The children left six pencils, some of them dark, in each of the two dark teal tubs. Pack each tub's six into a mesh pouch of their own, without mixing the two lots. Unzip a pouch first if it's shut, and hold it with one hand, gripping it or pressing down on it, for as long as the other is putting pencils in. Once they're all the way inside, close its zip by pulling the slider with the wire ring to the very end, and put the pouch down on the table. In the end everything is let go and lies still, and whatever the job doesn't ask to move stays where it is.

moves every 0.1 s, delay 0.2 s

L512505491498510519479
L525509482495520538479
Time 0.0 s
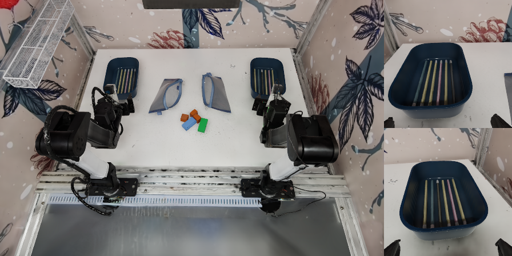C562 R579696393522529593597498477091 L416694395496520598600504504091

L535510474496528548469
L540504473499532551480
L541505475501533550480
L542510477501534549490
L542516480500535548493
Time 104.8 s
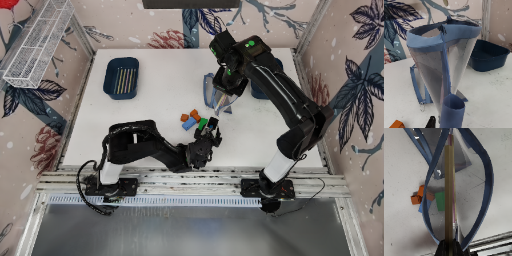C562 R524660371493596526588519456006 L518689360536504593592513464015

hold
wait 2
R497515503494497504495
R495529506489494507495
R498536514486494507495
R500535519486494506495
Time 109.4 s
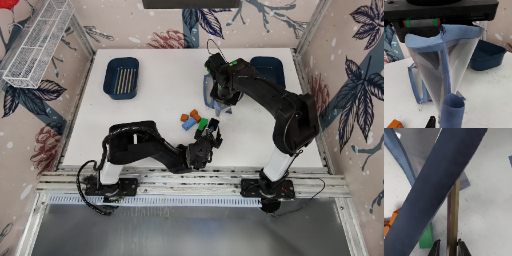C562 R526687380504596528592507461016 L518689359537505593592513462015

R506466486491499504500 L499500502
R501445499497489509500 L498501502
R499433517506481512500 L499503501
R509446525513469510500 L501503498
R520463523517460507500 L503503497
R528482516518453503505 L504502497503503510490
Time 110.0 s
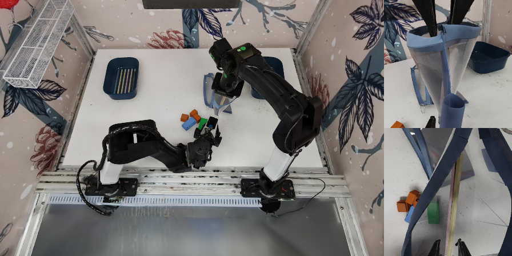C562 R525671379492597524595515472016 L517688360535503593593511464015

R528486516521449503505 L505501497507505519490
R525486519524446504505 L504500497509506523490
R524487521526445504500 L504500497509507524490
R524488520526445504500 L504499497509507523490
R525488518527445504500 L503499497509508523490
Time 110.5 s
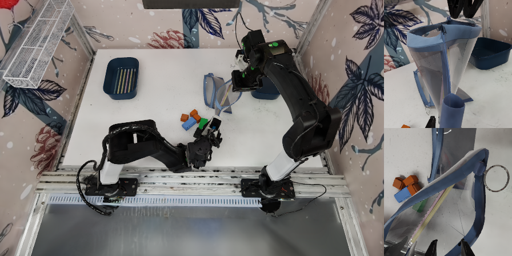C562 R538668380474594523595521523022 L518688360537503593590526464015

R525488518526446504506 L500498498508507520490
R527491517524448504506 L498497499507506517490
R528492526521458503505 L498496499505504511490
R530492530519468503500 L499497499503503506490
R520492523515479502500 L500498498502503504490
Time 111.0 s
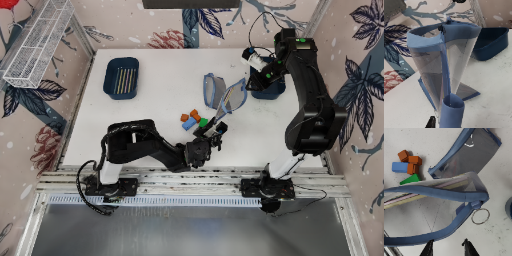C562 R550667383455587520564516575028 L518688360541504591579548463015

R510493514512487502500 L499499498501503502490
R503493506509492502500 L500499498501503502490
R502493506507496502500 L499498499
R503493507506498501500 L500497500
R504494508506499501500 L500498500
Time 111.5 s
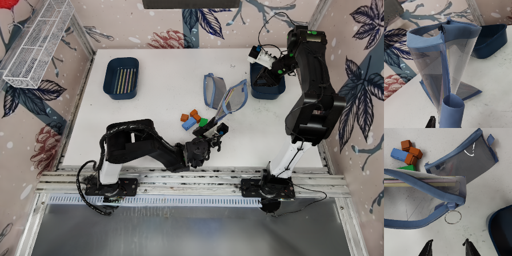C562 R556667388450585517545509589029 L518688360543504590576553462015

R504494508505500501500
R504495507504501500500
R503497507503501500500
R502499505
R501500503
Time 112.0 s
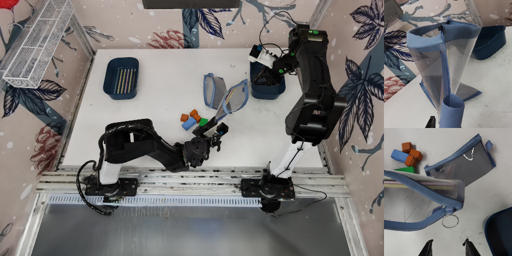C562 R557666389448583519543506590029 L518687360544504590575553461015

hold
hold
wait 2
R494509503501501500500
R488517507502502500500
R486521506
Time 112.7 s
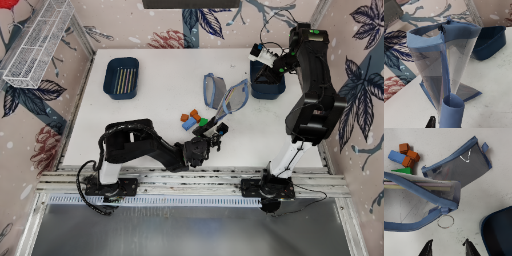C562 R557665390449583521544504590029 L518687360544503590576553461015

R484518503
R486511501501501500500
R488510498
R491505496
R493502495 L502497499
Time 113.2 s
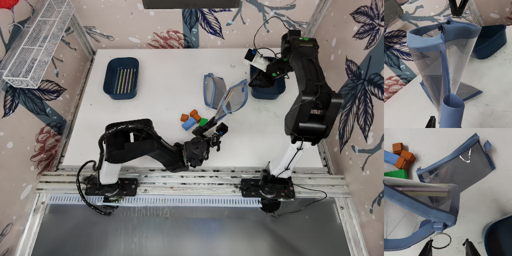C562 R554674393448583521545505589029 L517687360543504590575554462015

R494499494 L503496499
R494499493 L503496499
R495499493 L503496499
R496500493 L504496499
R499501496 L504496499
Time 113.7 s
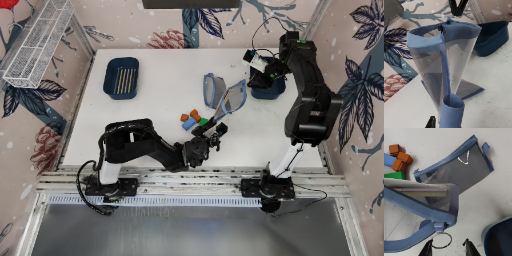C562 R552674393448582524545503589029 L517688360542505591575554463015

R500502497 L503497500
R503501499
R504500500 L499502501
R504500501 L499502501
R503500501 L499502501
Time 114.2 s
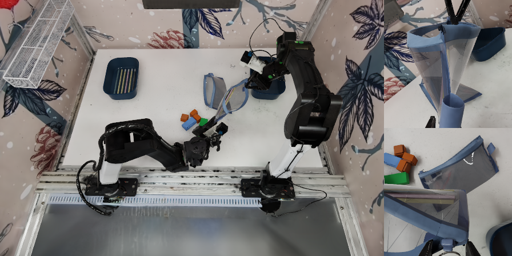C562 R551675391448583522545504589029 L518687360544503590576552461015

R503500501 L498503501
R502500501 L498503500
L498504501
L498503501
L499503501
L499502500
hold
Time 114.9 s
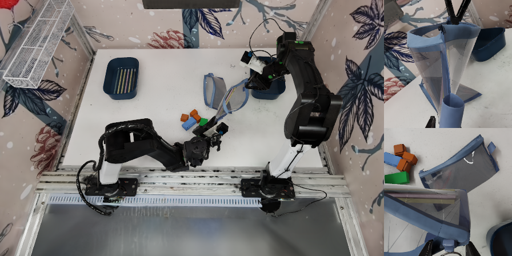C562 R551675391448583522545505589029 L518687360544503590576552461015

hold
hold
hold
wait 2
R500499501500499500486
R500499501500499500486
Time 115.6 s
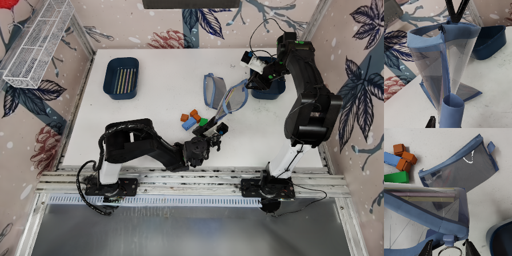C562 R551675391448583522545505589029 L518687360544504590575553461015

R500499501500500500492
R499499500500499500495
R500499500500499500495
R499499500499500500495
R493499488499501500505
R487499476499502500500
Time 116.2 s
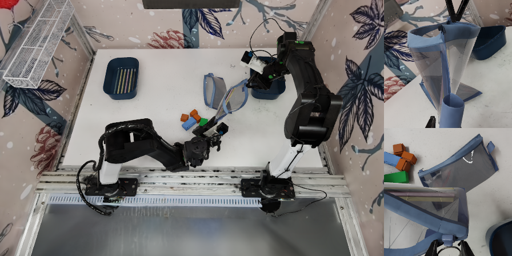C562 R551675391449583522545504589020 L518687360544504590576553461015

R481500462499503500500
R476499455499503500500
R475499454498503500500 L498501501
R476500456498503500500 L498501501
R477501457498503501500 L498502501
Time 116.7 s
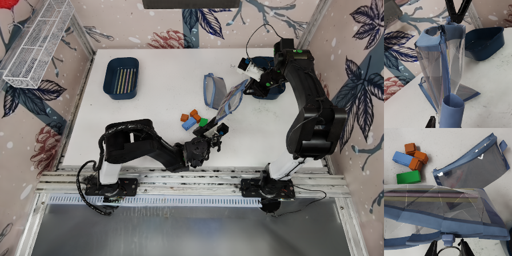C562 R546674381449583523546504589020 L519687359544503590576552461015

R477502456497504501500 L498502501
R477502457498502501500 L498502501
R476502457 L498502501
R481503465 L498502501
R485503473 L498502501
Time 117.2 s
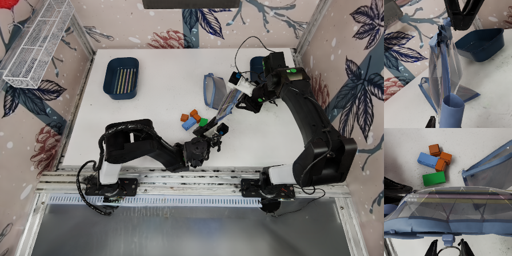C562 R537672364450583523546503589020 L519686359544503590576552461015

R488504480498500501500 L498502501
R488504481499499501500 L498503501
R491504486 L498503501
R493504490 L499502501
R496504495 L499502501
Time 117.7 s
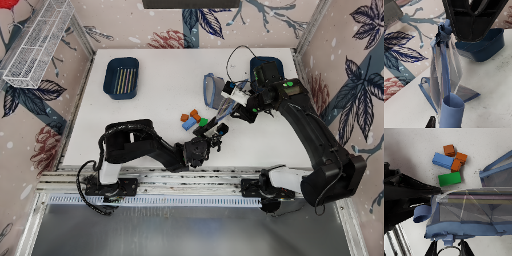C562 R532672355450584523546503589020 L519686359544503590576552461015

R496504495 L499502501
R496504495 L499502501
R496504495 L499502501
R496503496
R497502496
R497501496
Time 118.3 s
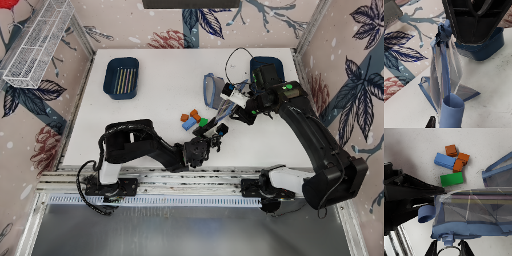C562 R531672354450583524546503589020 L518687359544503590575552461015

R497501496
R497501496
R497501496
R498501496
R498501496
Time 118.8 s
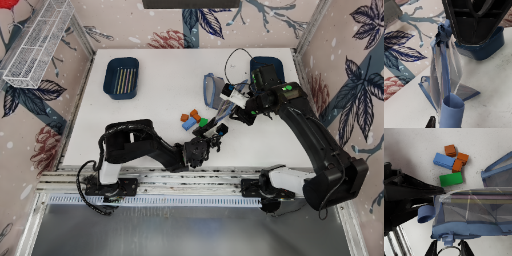C562 R531673354450583524546502589020 L518687359544503590575553461015

R498500496
R498500496
R498500496
R498500496
R498500496
R498500496
R498500496
R500501494497498501516
R502503492495497500516
R506497490495496500510
R512490491497496499500
R519471511509499498500
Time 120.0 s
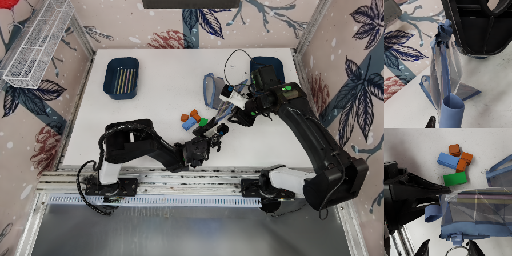C562 R531673353449583522545504589036 L518687359544504590575554461015

R525454531522503498500 L498500500
R530457545538506495500 L480500507504501509490
R534466556552509491500 L468497511507506518490
R532479563562511485500 L457488512509510521490
R531484572568515482500 L457476513510512518490
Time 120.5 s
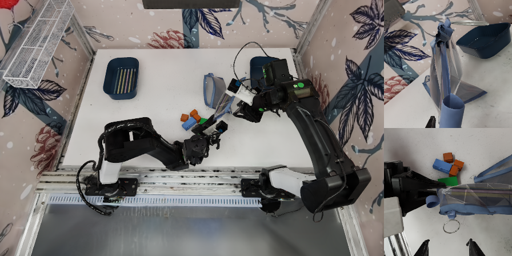C562 R535664354447579532543492590036 L514688363541505591573558464015

R522488577572517482500 L458478513510512517490
R511484576575516483500 L459488513510512519490
R507495569571517483500 L461500512508511522490
R506507562569519483500 L462505512507511523490
R505534551556518480500 L463505513507511522490
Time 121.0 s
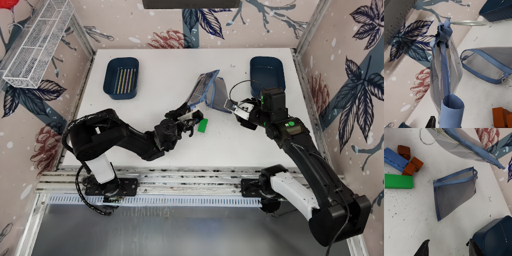C562 R537677365457559569536441573036 L487684376536508593555579472015

R503560542545518476500 L463505514507511522490
R505574530533516474500 L465508514506510521490
R507584519524514472500 L467510513505510521490
R512559515523514477500 L472512512504510518490
R515532515523514483500 L475515513503509516490
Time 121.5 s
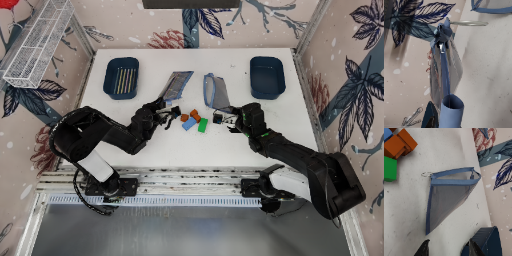C562 R533699374466551579520422559036 L461691388527517595528593475015

R518503517525514490500 L487518510503509511490
R517475525526514497500 L496517507503509507490
R500500500500500500505 L500500500500500500490
R500500500500500500505 L500500500500500500490
R503501498497500499500 L504493500
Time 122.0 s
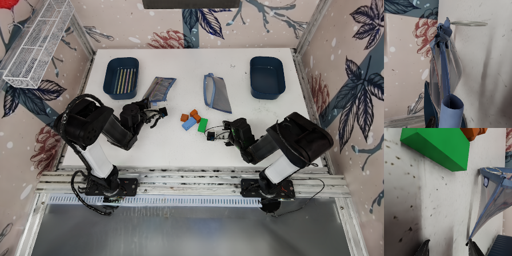C562 R531718370470555578504419559036 L443702395518528594508595470015

R507502502499503499500 L509497500502503498490
R510502506500506498500 L512497499502505497490
R511502507501506498500 L513496500503505497490
R511502507501506498500 L514495500503506497490
R511502507501506498500 L514495500503506497490
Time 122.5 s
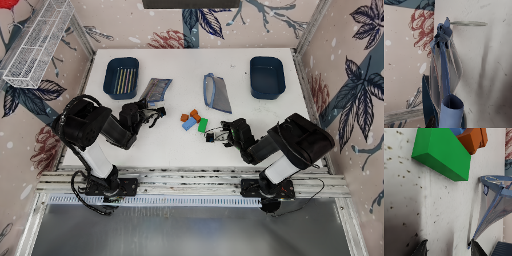C562 R528718368466556575502420561040 L441703395514530594508595469015

R510502507501506498500 L514493500503505497490
R510502507501506498500 L512493500503505497490
R510502507501506498500 L510493500503504497490
R510502507501506498500 L507494501503503497490
R510502507501506498500 L504496501
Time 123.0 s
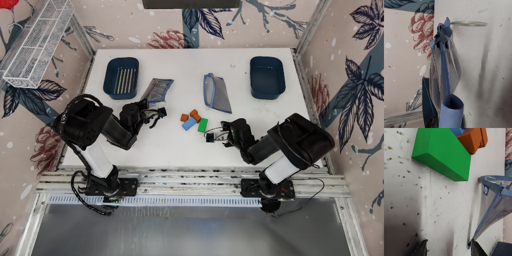C562 R528718368465556575502421561040 L442703395516529594508595469015

R510502507501506498500 L502498500
R510502507501506498500
R510502507501506498500
R510502507501506498500
R510502507501506498500
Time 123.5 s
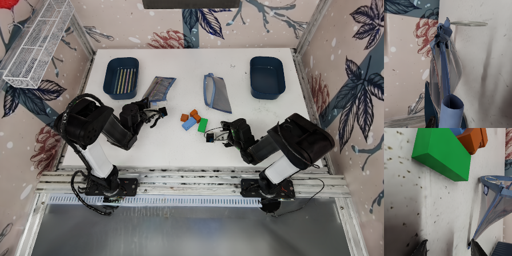C562 R528718368465556575502421561040 L444701395519527594509595471015

R510502507501506498500
R510502507501506498500
R510502507501506498500
R510502507501506498500
R510502507501506498500
R513487513504508499500 L505500500502503500490
R515473518507509499500 L511499500505507499490
R518459525515513501500 L512513497501508501490
R519446535524517504500 L510528494495508503490
R525452540527521503500 L506527493492506504509
R529456541529524503500 L503523495491504504500
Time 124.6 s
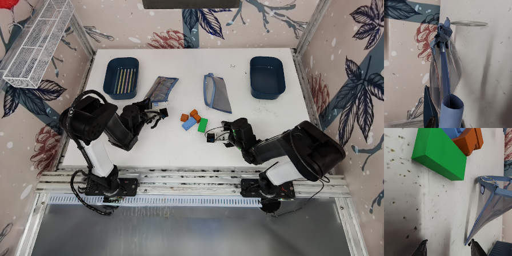C562 R529715367465556575502420560040 L446704395523526594509595471015

R532476538523524499500 L503527494488504504514
R534492534517523496500 L502532494485504505511
R528485530516519498500 L502528496486503505518
R522473528517516501500 L502522500489502504512
R520470524516514502500 L501516500492501503507
